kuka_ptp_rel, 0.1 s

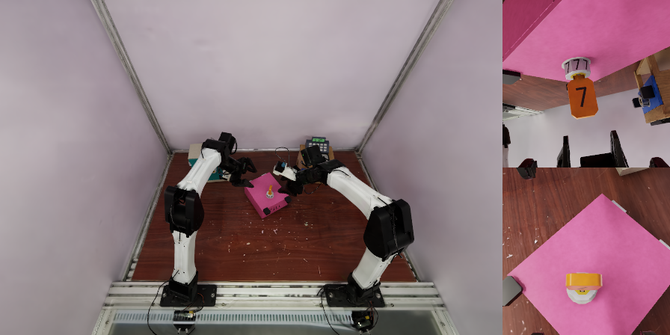R joints 23 102 86 -42 -33 -45, 379 -59 173, 22 67 -71, 96 -27 4, 56. L joints -16 121 117 -72 44 -96, 400 66 190, -3 -71 -70, 96 -21 18, 69. Camera -112 59 873, 64 1 -77, 0 -100 -2

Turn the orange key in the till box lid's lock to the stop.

R: PTP_REL {A1 -0.01, A2 -0.01, A3 -0.27, A4 0.29, A5 0.04, A6 0.07}
R: GRIP(56.3)
L: GRIP(70.3)
